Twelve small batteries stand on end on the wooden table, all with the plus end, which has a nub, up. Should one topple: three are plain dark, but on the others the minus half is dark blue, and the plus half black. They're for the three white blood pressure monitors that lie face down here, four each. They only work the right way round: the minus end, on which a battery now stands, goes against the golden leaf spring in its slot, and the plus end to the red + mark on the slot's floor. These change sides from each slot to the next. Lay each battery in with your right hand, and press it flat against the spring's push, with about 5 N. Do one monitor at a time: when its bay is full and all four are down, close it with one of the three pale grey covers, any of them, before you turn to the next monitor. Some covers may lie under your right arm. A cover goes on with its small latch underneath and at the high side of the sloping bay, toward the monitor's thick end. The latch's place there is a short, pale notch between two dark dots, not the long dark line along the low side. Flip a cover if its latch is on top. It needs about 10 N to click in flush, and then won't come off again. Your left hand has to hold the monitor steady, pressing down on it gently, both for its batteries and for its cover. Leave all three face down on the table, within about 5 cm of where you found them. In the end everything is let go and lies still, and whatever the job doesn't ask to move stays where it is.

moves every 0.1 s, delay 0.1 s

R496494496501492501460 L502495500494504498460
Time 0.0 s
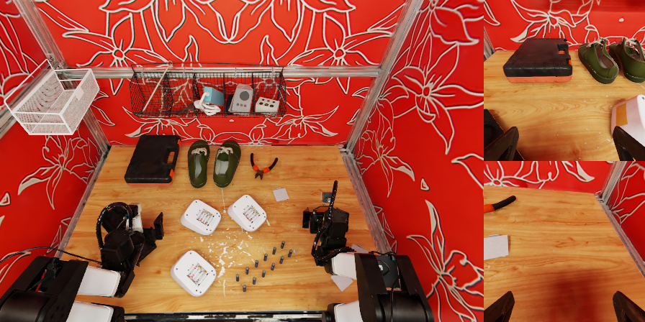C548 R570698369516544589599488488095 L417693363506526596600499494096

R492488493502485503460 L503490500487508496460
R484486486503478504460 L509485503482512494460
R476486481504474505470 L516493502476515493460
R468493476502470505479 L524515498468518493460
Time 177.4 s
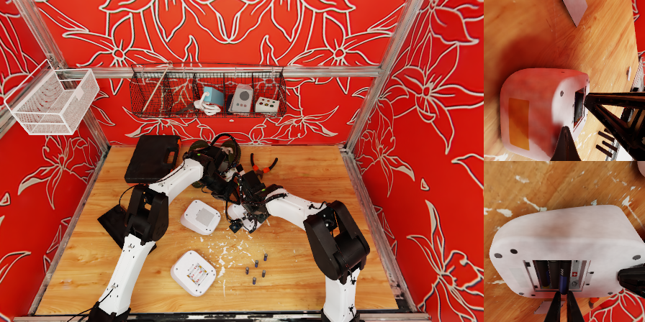C548 R508707374493590542433464565005 L497704379567570477554432450000

L492522500499499507500
L492522500499499507500
L492522500499499507500
L492522500499499507500
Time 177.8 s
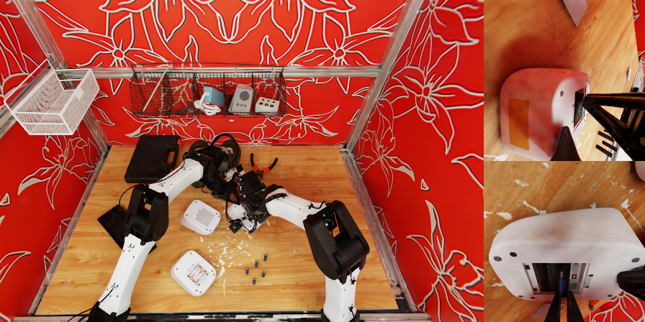C548 R508707374491590542433464565005 L497704379567570477554432450000

L492522500499499507500
L492522500499499507500
L492522500499499507500
R502504500498501499500 L492522500499499507500
R502506501 L492522500499499507500
R502514497495500498500 L492522500499499507500
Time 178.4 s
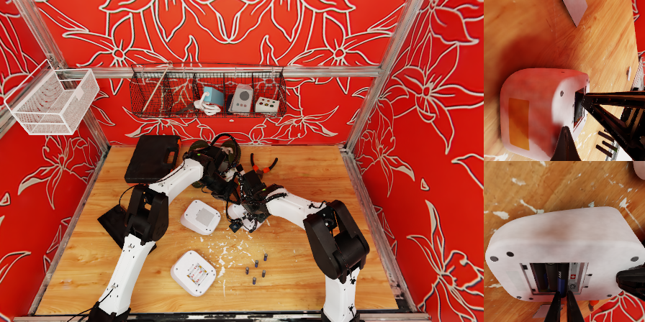C548 R508708374491591541434464565005 L497704379567570477554432450000

R501517493494500499500 L492522500499499507500
R501522491493499498500 L492522500499499507500
R501526489492499498500 L492522500499499507500
R501529486491499498500 L492522500499499507500
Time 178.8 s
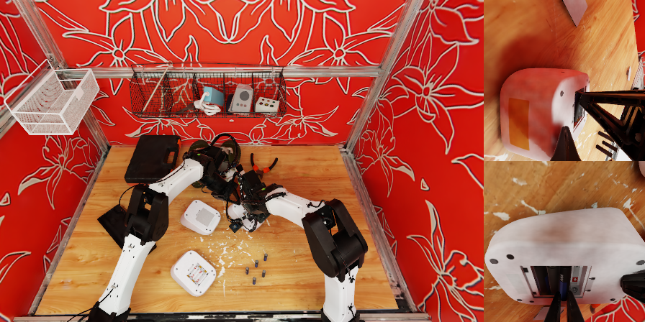C548 R508708374491591540434464566005 L497704379567570477554432450000

R501531485490499498500 L492522500499499507500
R501534483489499498500 L492522500499499507500
R501536482488498498500 L492522500499499507500
R501539480487498498500 L492522500499499507500
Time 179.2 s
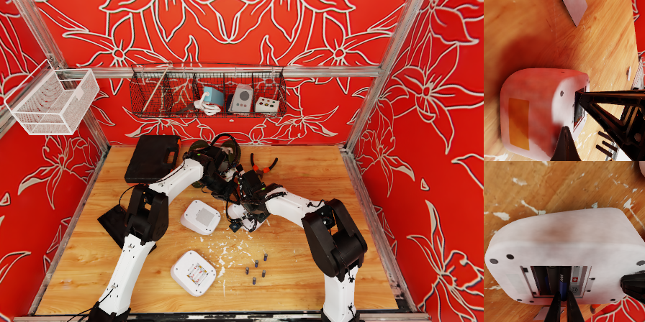C548 R508708375492591540434465566005 L497704379567570477554432450000

R501541479487498498500 L492522500499499507500
R501541478487498498500 L492522500499499507500
R501541478487498498500 L492522500499499507500
R502541478487498498500 L492522500499499507500
R502541478487498498500 L492522500499499507500
R502541478487498498500 L492522500499499507500
R502541478487498498500 L492522500499499507500
R502541478487498498500 L492522500499499507500
R502541478487498498500 L492522500499499507500
R501541478487498498500 L492522500499499507500
R500543476486497498500 L492522500499499507500
R499545475485497498500 L492522500499499507500
R499548473484497499500 L492522500499499507500
R498550472484496499500 L492522500499499507500
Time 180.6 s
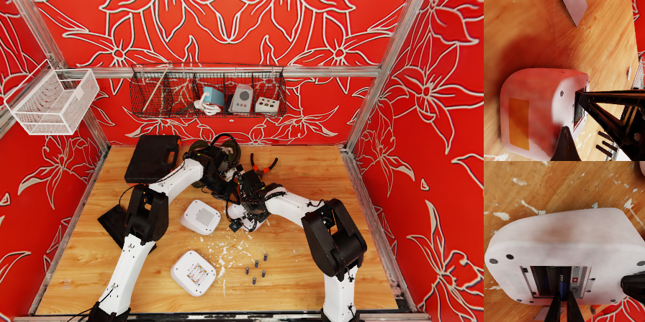C548 R508708375491591540434465566005 L497704379567570477554432450000

R499549472484497499500 L492522500499499507500
R501547472485497498500 L492522500499499507500
R500500500500500500500 L492522500499499507500
R500500500 L492522500499499507500
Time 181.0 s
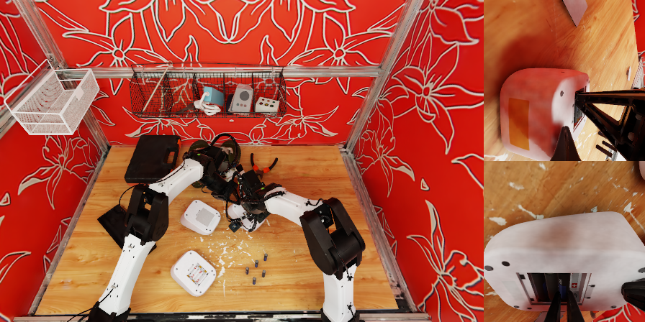C548 R507710375490592539434465566005 L497704379567570477554432450000

R501501499 L492522500499499507500
R499500498 L492522500499499507500
R500499497 L492522500499499507500
R500498497 L492522500499499507500
R500498497 L492522500499499507500
R500495496 L492522500499499507500
R501491496 L492522500499499507500
R501486495 L492522500499499507500
R502481495 L492522500499499507500
R502477494 L492522500499499507500
R502472495 L492522500499499507500
R501467495497502508521 L492522500499499507500
R499462495494505515521 L492522500499499507500
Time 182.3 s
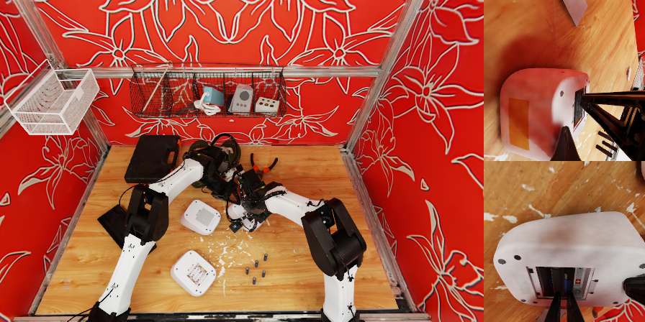C548 R508708373491593536433467567009 L497704379567570477554432450000

R501461489491508521512 L492522500499499507500
R501462481489510524500 L492522500499499507500
R500468471488510525500 L492522500499499507500
R499474465487509526500 L492523500499499507500
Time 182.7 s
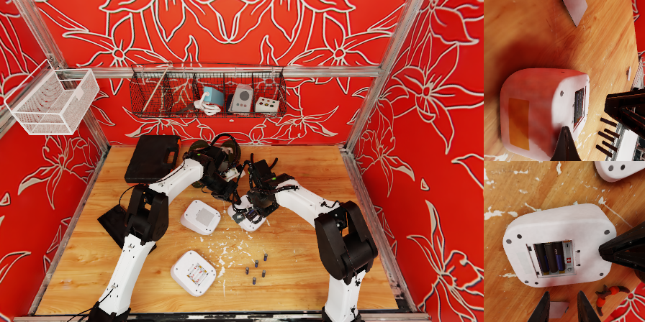C548 R509699373477592532445461574025 L497704379567570477554432450000

R501483459485509525500 L492522500499499507500
R501487460484510526500 L492522500499499507500
R500488461485510526500 L492522500499499507500
R498487463486510527500 L492522500499499507500
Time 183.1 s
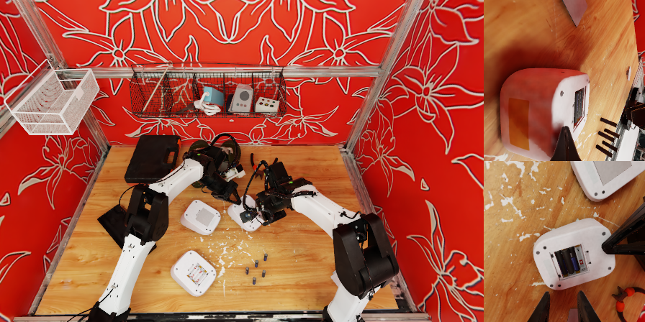C548 R512696363459589522461461584025 L497704379567570477554432450000

R497485465487510528500 L492522500499499507500
R496485467488510528500 L492522500499499507500
R496485468488510528500 L492522500499499507500
R496486468488509529500 L492522500499499507500
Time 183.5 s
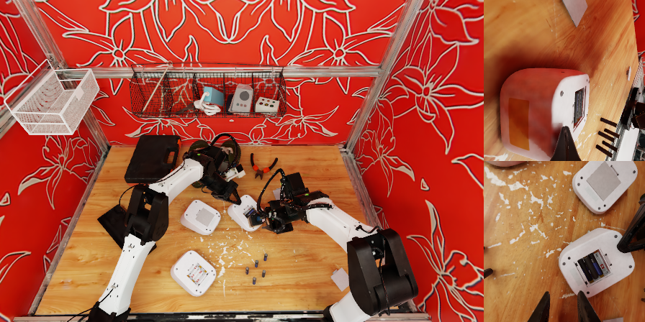C548 R514696353442580517480466592025 L497704379567570477554432450000

R496486469488509529500 L492522500499499507500
R497487469488509529500 L492522500499499507500
R496487469489509529500 L492522500499499507500
R497487470489509529500 L492522500499499507500
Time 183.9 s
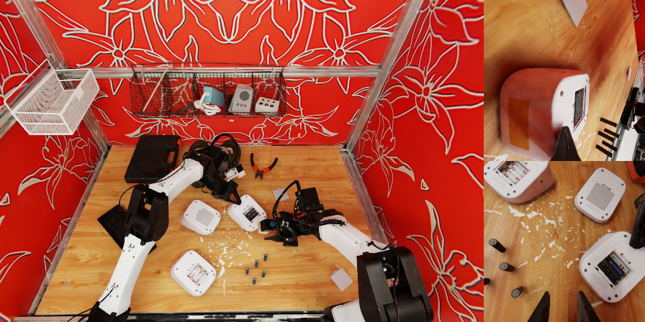C548 R516696343426566515498476597025 L497704379567570477554432450000

R497489471489508529500 L492522500499499507500
R498491474489508528500 L492522500499499507500
R496490482493505521500 L492522500499499507500
R495493488493505521500 L492522500499499507500
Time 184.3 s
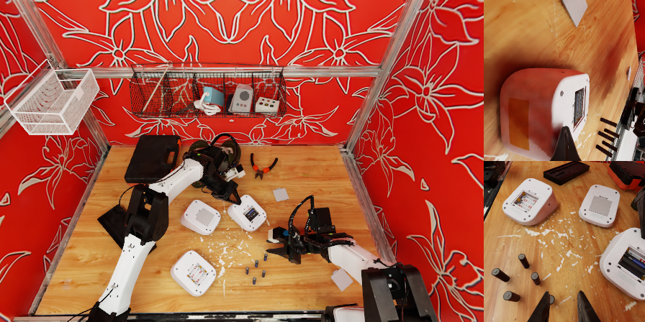C548 R517698334414549517513490599025 L497704379567570477554432450000

R495495493494505522500 L492522500499499507500
R497497494495504519500 L492522500499499507500
R497499497497502513500 L492522500499499507500
R496495502501500509500 L492522500499499507500
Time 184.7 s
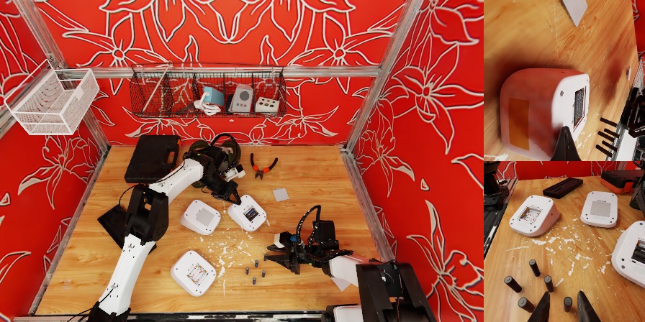C548 R517700331409536519521501598025 L497704379567570477554432450000

R497498501502499506500 L492522500499499507500
R498502498501499504500 L492522500499499507500
R498501497501499503500 L492522500499499507500
R498502497500499503500 L492522500499499507500
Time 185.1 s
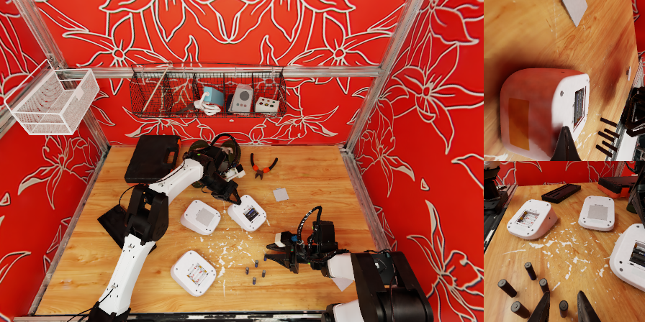C548 R517701332407532520521500598025 L497704379567570477554432450000

R498503496 L492522500499499507500
R499503495 L492522500499499507500
R499500495 L492522500499500507500
R499497496 L492522500499499507500
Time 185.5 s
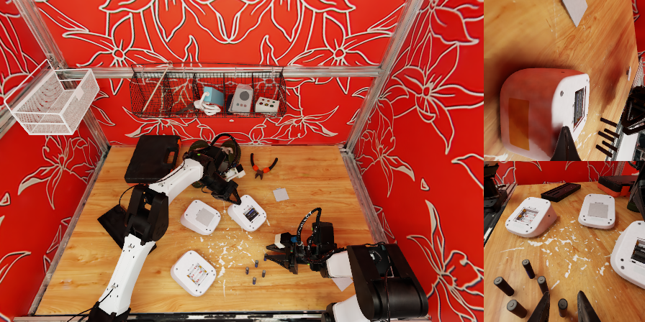C548 R517703332407532520521500598025 L497704379567570477554432450000

R498497495 L492522500499499507500
R498497495 L492522500499499507500
R498498495 L492522500499499507500
R499498495 L492522500499500507500
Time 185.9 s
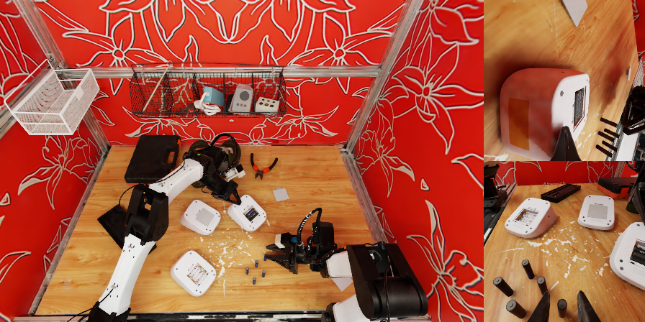C548 R517703332407531520521499598025 L497704379567570477554432450000

R499498497 L492522500499499507500
R499499498 L492522500499499507500
L492522500499499507500
L492522500499499507500
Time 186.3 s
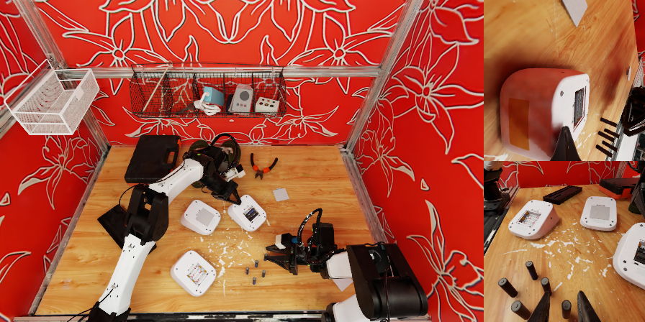C548 R517703331406530519520501598025 L497704379567570477554432450000

L492522500499500507500
L492522500499499507500
R500505502 L492522500499499507500
R500510504502501499500 L492522500499499507500
R500513504 L492522500499499507500
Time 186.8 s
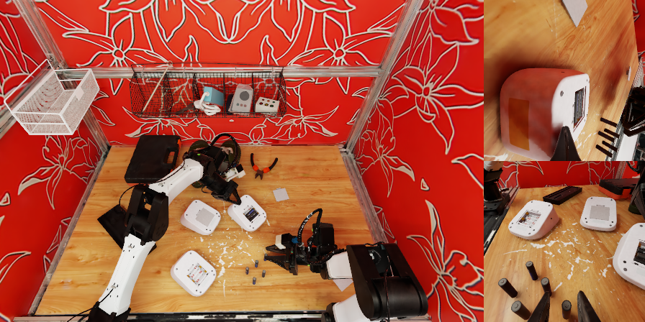C548 R517703331406529519520501598025 L497704379567570477554432450000

R500514503 L492522500499499507500
R501511505 L492522500499499507500
R501511504 L492522500499499507500
R501510503 L492522500499499507500
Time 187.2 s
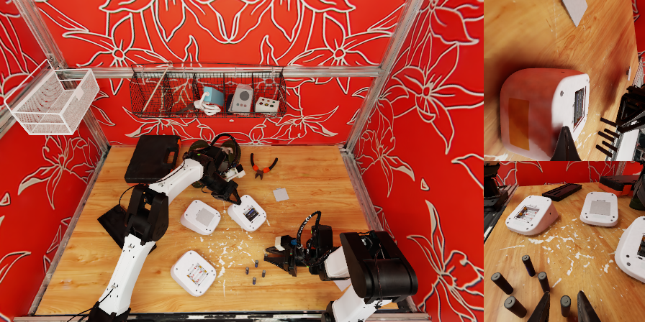C548 R517707332406529520521501598025 L497704379567570477554432450000

R501510502 L492522500499499507500
R501509503 L492522500499499507500
R501507503 L492522500499499507500
R500505502 L492522500499499507500
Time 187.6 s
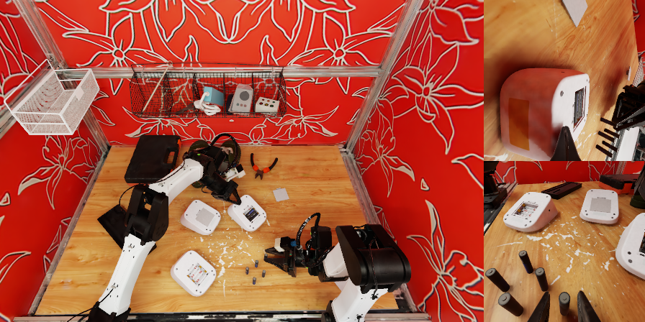C548 R517709332406529520521500598025 L497704379567570477554432450000

R500504502 L492522500499499507500
R500504501 L492522500499499507500
R501505501 L492522500499500507500
R501505500 L492522500499499507500
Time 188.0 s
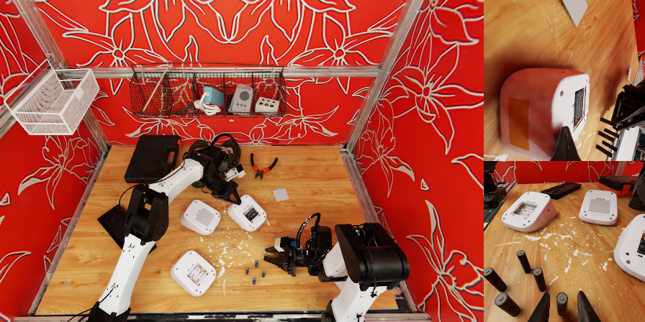C548 R516709332406529520521499598025 L497704379567570477554432450000

R501505500 L492522500499499507500
R501503501 L492522500499499507500
R501502501 L492522500499499507500
R501502501 L492522500499499507500
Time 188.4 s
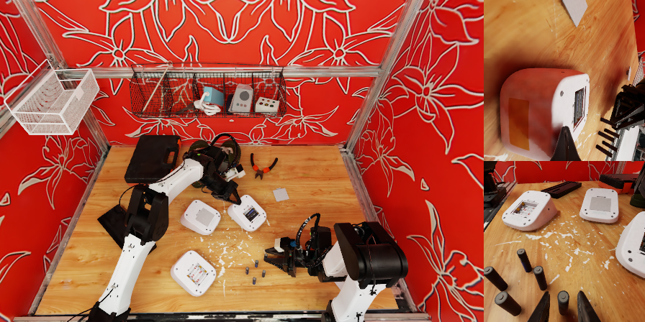C548 R517710332406529520521500598025 L497704379567570477554432450000

L492522500499499507500
L492522500499500507500
L492522500499499507500
L492522500499499507500
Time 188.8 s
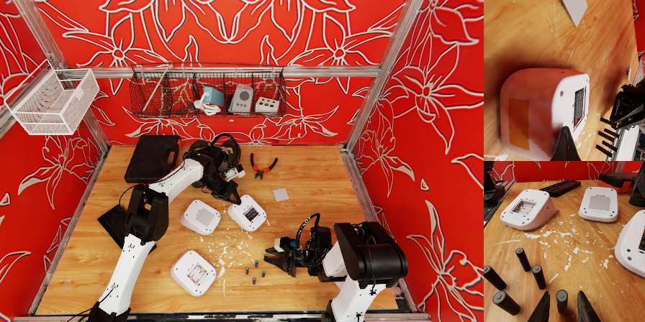C548 R517710332407530521522500598025 L497704379567570477554432450000

R500500500500500500474 L492522500499499507500
R500500500500500500474 L492522500499499507500
R500500500500500500490 L492522500499499507500
R500500500500500500491 L492522500499499507500
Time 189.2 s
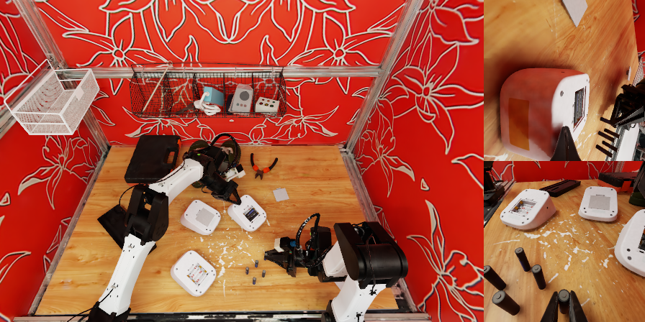C548 R517710332407530521522500598009 L497704379567570477554432450000

R500500500500500500491 L492522500499499507500
R500500500500500500491 L492522500499499507500
R500490500 L492522500499500507500
R500481499 L492522500499499507500
R500477500493505499491 L492522500499499507500
R499479502487510498491 L492522500499499507500
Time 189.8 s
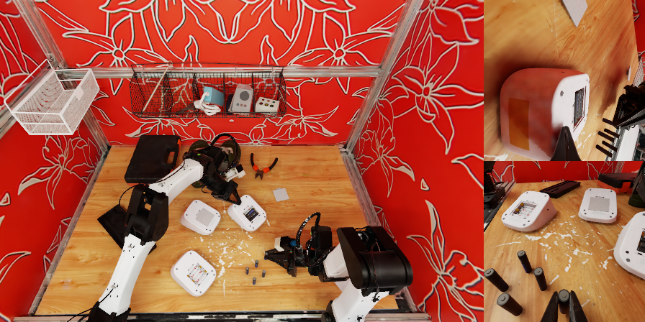C548 R517707332407530521522499598009 L497704379567570477554432450000

R499485504479514498491 L492522500499499507500
R498488504474516498491 L492522500499499507500
R498491508472518498491 L492522500499499507500
R498490513472519498491 L492522500499499507500
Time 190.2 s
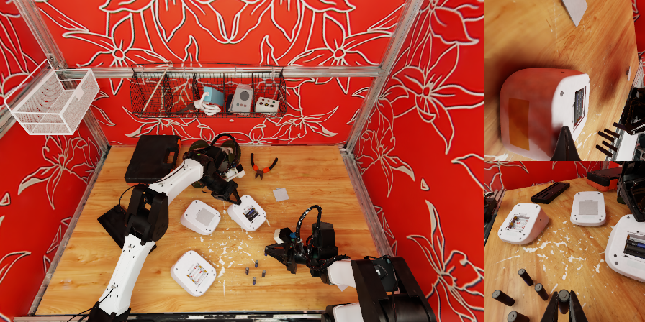C548 R516701333410535528533511594009 L497704379567570477554432450000

R497491519473519498491 L492522500499499507500
R497491522475520498491 L492522500499499507500
R497492523476520498491 L492522500499500507500
R497492523477520498491 L492522500499499507500
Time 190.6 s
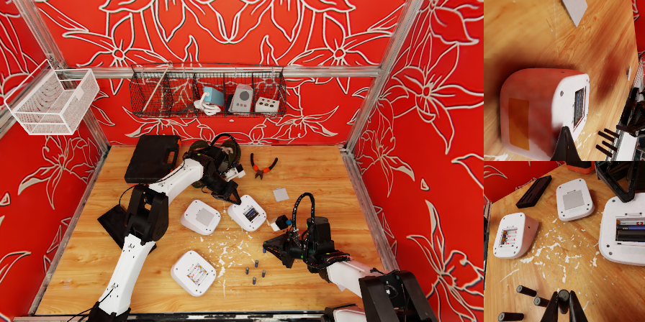C548 R515699337416544531546530583009 L497704379567570477554432450000

R497491525478520498491 L492522500499499507500
R497492525478520498491 L492522500499499507500
R497495524477520497491 L492522500499500507500
R497497523477520497491 L492522500499499507500
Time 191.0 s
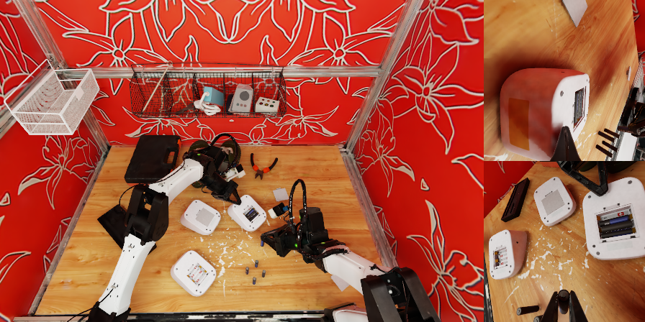C548 R514698344424554535562547563009 L497704379567570477554432450000

R497497522478520497491 L492522500499499507500
R497497522478520497491 L492522501499499507500
R497497522478519497491 L492522500499500507500
R497497522479519498491 L492522500499499507500
